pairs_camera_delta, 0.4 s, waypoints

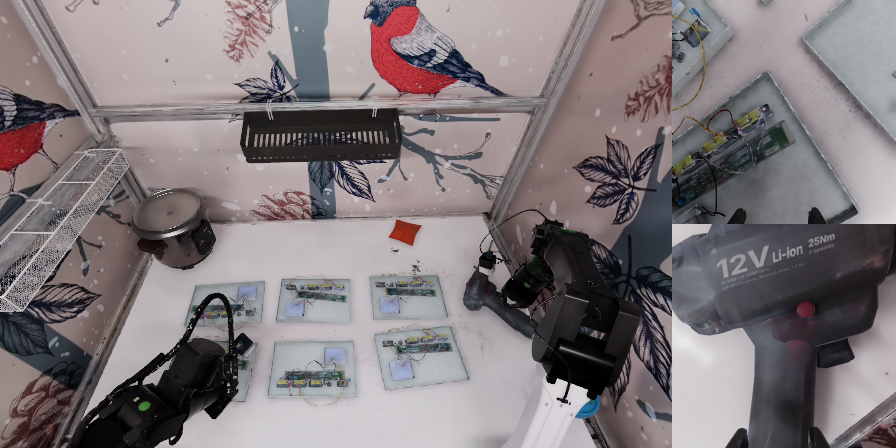R 442 195 833, -5 65 76, 71 -51 48, 28. L -231 321 701, 13 17 98, 76 61 -21, 27. Camera 807, -1 -70 -71

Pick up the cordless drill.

R: position x=-6 y=-6 z=-6 rotation rx=+0.8 ry=-1.4 rz=+0.5 grip=-1 | L: position x=-6 y=-8 z=-6 rotation rx=+8.4 ry=-15.7 rz=-20.3 grip=-1
